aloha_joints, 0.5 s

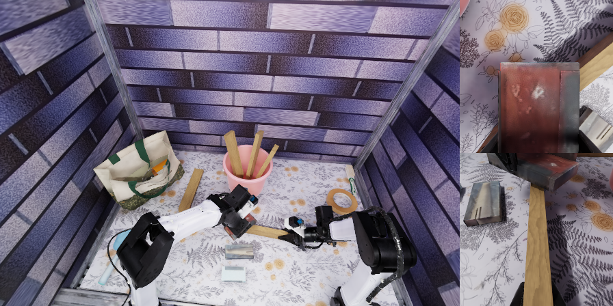R joints -2 101 32 -2 -64 -68, 268 -163 27, 18 89 -43, 98 -20 0, 18. L joints -45 104 73 -38 3 5, 288 7 75, 23 -30 -93, -77 -63 1, 62. Camera -115 51 885, 70 -1 -71, -1 -100 1
[-0.789, 1.807, 1.282, -0.668, 0.059, 0.089, 0.66, -0.030, 1.771, 0.559, -0.028, -1.109, -1.191, 0.19]

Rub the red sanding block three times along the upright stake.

[-0.787, 1.805, 1.289, -0.670, 0.052, 0.081, 0.46, -0.030, 1.775, 0.565, -0.051, -1.096, -1.200, 0.00]
